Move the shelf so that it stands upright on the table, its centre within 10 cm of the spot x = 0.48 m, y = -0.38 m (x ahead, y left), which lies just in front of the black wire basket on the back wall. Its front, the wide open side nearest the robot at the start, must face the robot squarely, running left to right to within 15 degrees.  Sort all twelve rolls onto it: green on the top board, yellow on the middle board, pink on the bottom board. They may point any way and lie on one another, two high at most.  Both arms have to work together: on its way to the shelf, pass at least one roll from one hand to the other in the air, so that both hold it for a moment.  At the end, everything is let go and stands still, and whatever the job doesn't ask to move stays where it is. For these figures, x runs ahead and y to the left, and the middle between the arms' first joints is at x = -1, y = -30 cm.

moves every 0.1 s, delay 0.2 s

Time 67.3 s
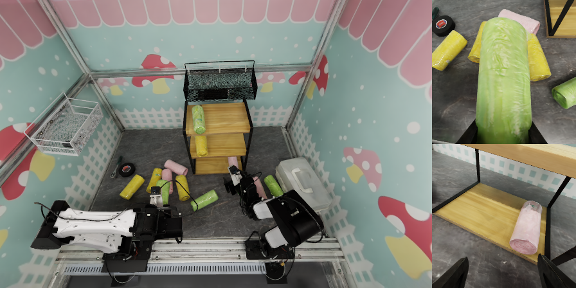C550 R519700365463539584587483547079 L440685317480569569598513515042

R487500485497481493500 L519469515503505502490
R486499487498480493500 L520469516504505502490
R486498489498481494500 L520470516504504502490
R486497487498480494500 L522469516504505501490
R485497486498479493500 L523468516505505501490
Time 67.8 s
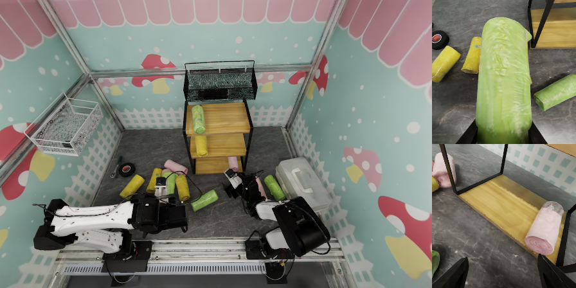C550 R516701361450546573573477564079 L449673322486569571599510510042

R487496487499480494500 L523469517505505501490
R486497486498480494500 L524468518506505501490
R487499485498479493500 L525468519506504501490
R487498485498480494500 L525468519506504500490
R488497485498479494500 L527467520507504499490
